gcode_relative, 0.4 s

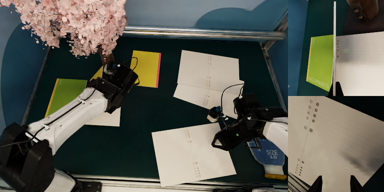R 197 -227 59, -5 31 -95, 55 -79 -28, 41. L 353 244 139, 52 51 -69, 6 -83 -56, 2. Camera 5 54 781, 46 2 -89, 5 -100 1

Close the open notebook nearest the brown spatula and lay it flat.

T1 G91 G1 X1.9 Y-2.4 Z0.5 A-0.3 B-0.1 C-0.6 S40.3
T2 G91 G1 X-0.3 Y0.8 Z-3.1 A0.0 B0.0 C0.0 S0.0
